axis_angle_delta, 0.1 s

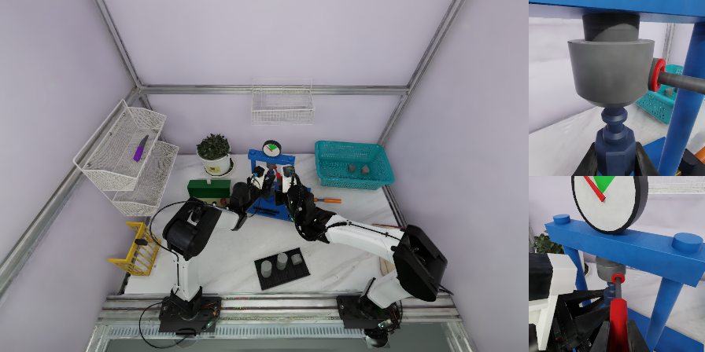R 374 -10 242, 94 28 -20, 29 -96 -1, 14. L 449 25 176, 78 -62 1, -62 -78 0, 26. Camera -117 57 869, 63 -1 -77, -1 -100 0

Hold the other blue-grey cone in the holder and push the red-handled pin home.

right position: 0.0 0.0 0.0; gripper: 0.0
left position: 0.0 0.2 0.6; rotation: 0.45 0.62 -0.64 1.1; gripper: 1.6
